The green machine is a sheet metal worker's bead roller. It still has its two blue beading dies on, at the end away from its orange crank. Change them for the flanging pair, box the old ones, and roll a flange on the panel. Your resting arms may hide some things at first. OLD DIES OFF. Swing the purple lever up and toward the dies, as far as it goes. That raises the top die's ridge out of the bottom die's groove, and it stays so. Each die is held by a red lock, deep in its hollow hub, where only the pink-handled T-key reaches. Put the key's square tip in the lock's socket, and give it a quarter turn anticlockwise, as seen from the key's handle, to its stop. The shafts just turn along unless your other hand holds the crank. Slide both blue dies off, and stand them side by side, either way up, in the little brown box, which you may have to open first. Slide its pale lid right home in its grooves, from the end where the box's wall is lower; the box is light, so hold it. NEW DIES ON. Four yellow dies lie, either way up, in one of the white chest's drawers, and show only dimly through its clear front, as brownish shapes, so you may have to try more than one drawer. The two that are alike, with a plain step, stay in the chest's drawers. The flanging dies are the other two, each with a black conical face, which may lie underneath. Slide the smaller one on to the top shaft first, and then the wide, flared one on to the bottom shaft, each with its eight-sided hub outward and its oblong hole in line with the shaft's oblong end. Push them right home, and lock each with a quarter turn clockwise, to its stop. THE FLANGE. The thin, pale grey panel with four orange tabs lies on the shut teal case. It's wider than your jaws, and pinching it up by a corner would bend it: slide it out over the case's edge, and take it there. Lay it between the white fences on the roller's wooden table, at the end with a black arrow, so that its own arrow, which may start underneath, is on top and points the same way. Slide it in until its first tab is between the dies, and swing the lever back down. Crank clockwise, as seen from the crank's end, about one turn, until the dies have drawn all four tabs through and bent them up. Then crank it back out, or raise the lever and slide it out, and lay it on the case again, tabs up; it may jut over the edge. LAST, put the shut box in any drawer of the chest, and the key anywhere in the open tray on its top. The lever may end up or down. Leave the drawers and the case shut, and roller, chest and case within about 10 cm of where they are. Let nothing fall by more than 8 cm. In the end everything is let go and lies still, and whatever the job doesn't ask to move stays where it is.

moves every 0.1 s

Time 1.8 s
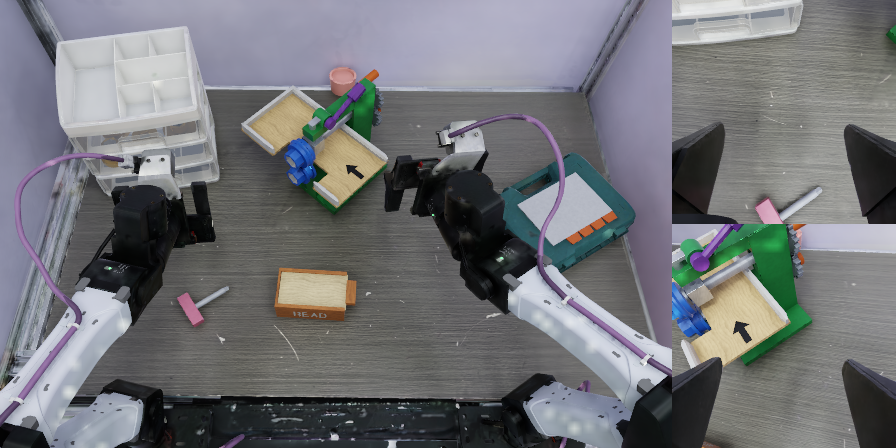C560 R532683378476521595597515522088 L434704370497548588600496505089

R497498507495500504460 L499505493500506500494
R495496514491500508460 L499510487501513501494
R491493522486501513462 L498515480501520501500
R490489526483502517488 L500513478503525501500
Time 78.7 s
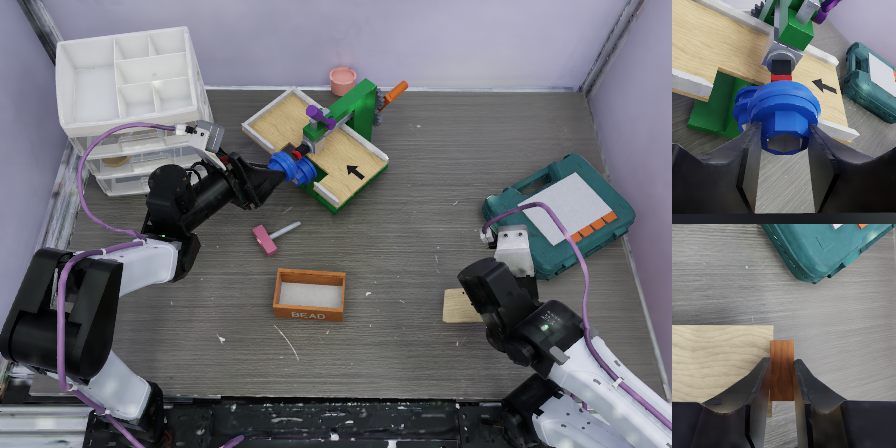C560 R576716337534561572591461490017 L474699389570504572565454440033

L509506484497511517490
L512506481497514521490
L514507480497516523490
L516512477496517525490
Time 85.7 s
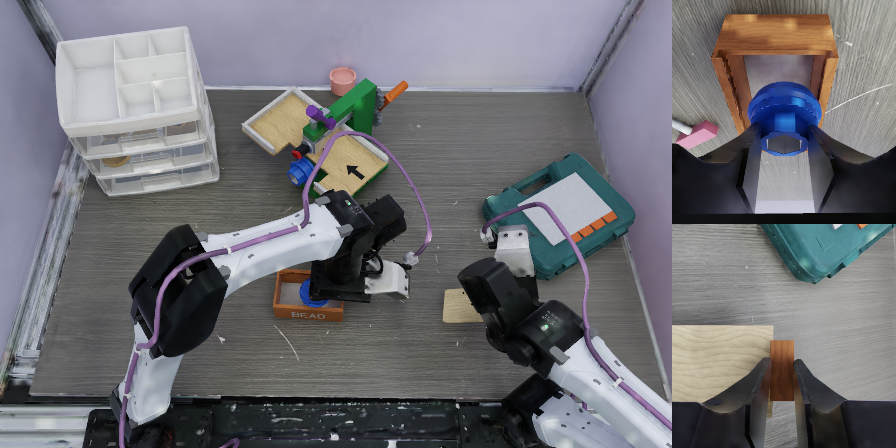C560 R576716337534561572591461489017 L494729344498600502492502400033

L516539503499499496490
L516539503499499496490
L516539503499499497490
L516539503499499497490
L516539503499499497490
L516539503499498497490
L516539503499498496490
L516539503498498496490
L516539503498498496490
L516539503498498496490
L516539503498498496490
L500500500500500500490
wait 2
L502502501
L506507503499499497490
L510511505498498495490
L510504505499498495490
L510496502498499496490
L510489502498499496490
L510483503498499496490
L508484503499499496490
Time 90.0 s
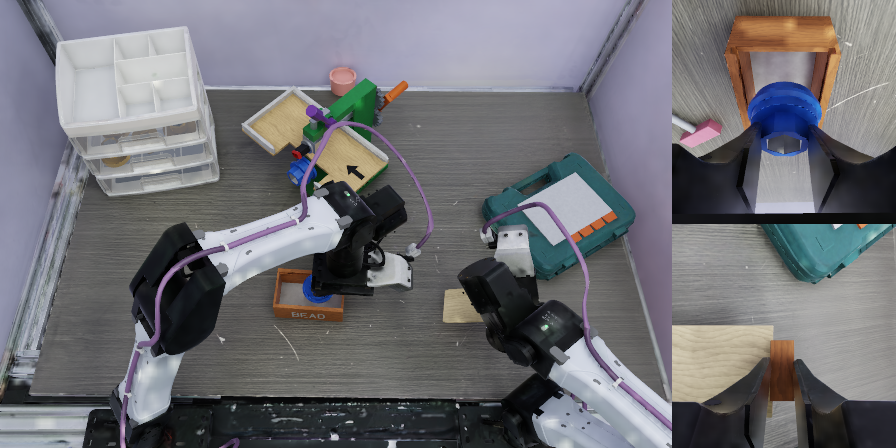C560 R576716337534561572591461489017 L495727345500600500493500400033

L504525500
L506521502
L508521502
L509521501
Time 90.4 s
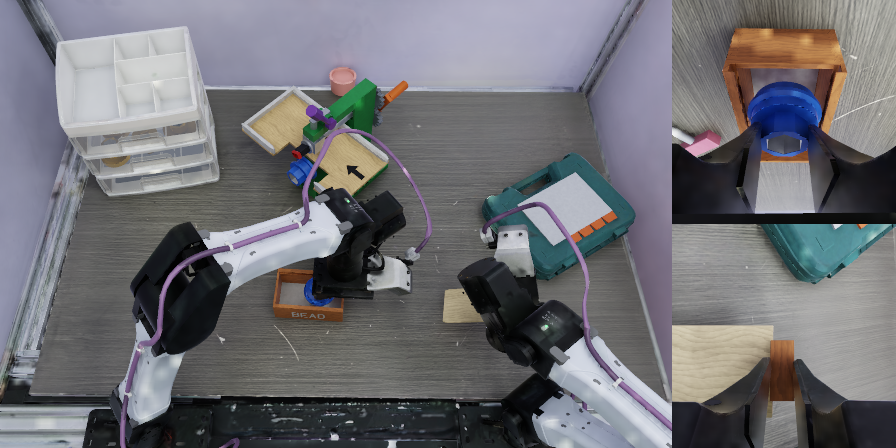C560 R576716337534561572591461489017 L496731346502600501493501400033

L508522499
L507520498
L505519497
L504518498
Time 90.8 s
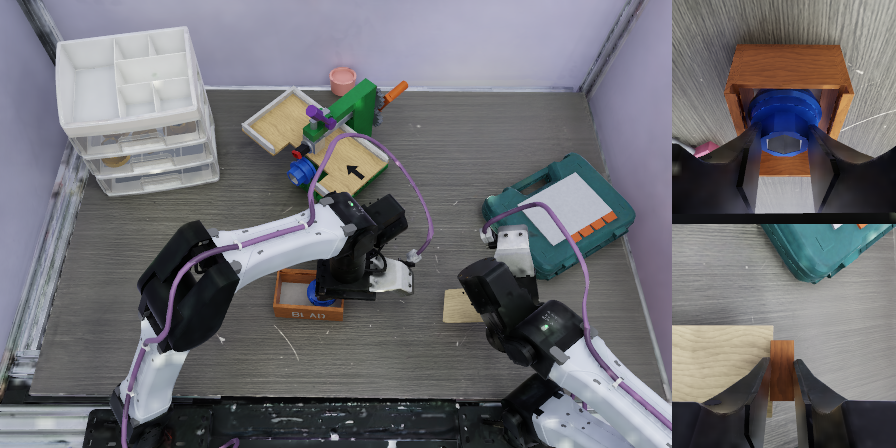C560 R576716337534561572591461489017 L497734346502600501493501400033

L503519498
L503519497
L502517497
L502514497
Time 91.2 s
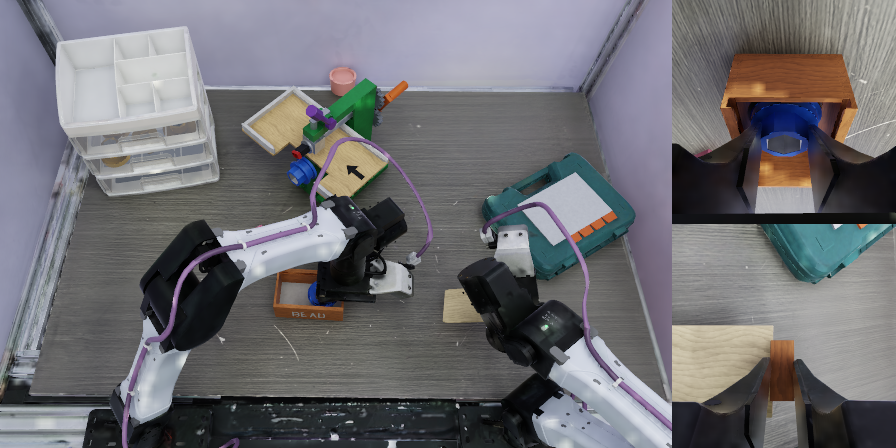C560 R576716337534561572591461489017 L497736346502600501493501400033

L502511497
L502510497
L502510497
L502509497
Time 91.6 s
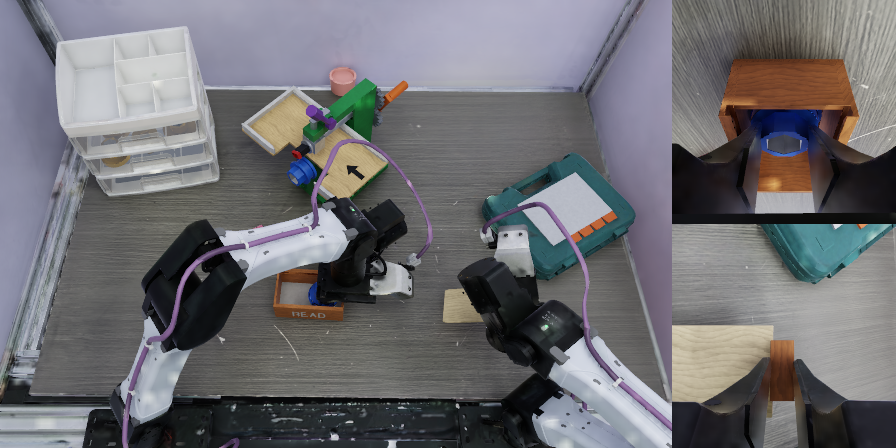C560 R576716337534561572591461489017 L497738346502600501493501400033

L501506497
L501502498
L501501498
hold
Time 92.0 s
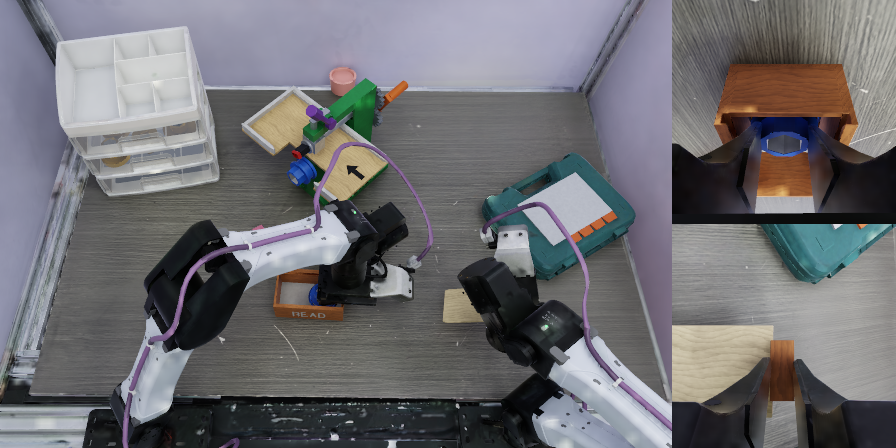C560 R576716337534561572591461489017 L497739346501600501493501400033

hold
hold
hold
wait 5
L501501499499499499514
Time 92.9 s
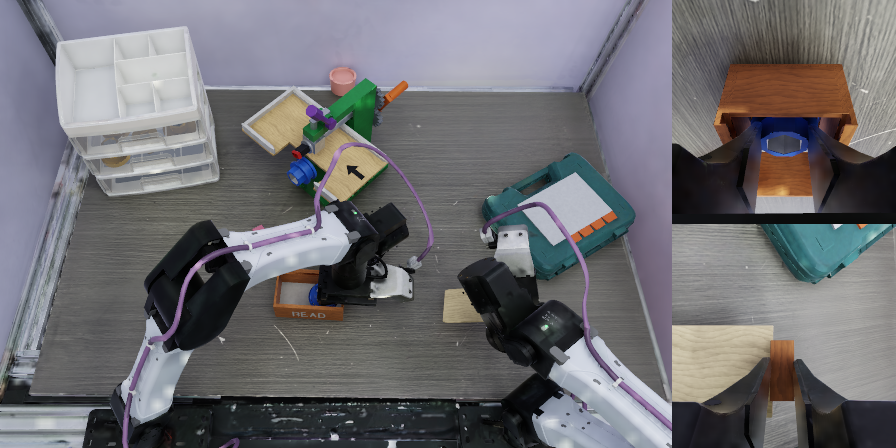C560 R576716337534561572591461489017 L497739346501600502493502400033

L500501499499499500508
L501501499499500499506
L500501498
hold
